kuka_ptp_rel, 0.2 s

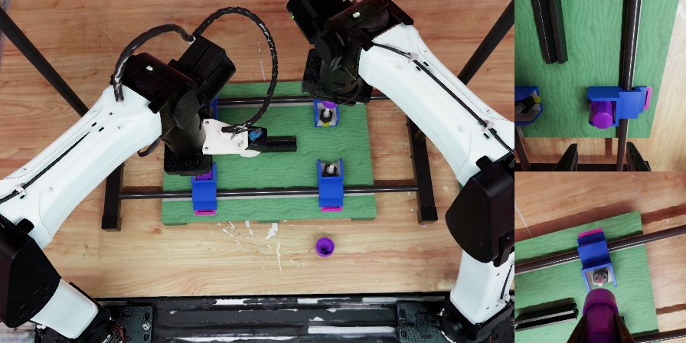R joints 33 113 105 -72 7 45, 364 -104 145, 20 -3 -98, -23 -97 -2, 21. L joints -36 99 83 -73 1 55, 260 119 127, 1 -3 -100, -100 -1 -1, 37. Camera -7 3 846, 32 3 -95, -1 -100 -3

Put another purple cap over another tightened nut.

R: GRIP(10.1)
L: GRIP(37.7)
